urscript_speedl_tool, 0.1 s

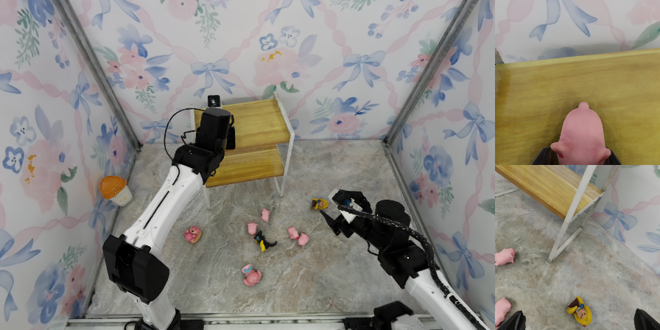R 241 685 383, -47 37 80, 71 -38 60, 79. L -95 562 574, -1 44 90, 100 1 1, 41. Camera 907, -1 79 61, 100 2 0

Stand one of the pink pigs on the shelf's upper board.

speedl(in_tool([0.000, 0.000, 0.000, 0.00, 0.00, 0.00]), a=5) # right
rq_move(36) # right
speedl(in_tool([-0.035, 0.021, -0.175, -0.14, -0.28, 0.18]), a=5) # left
rq_move(139) # left
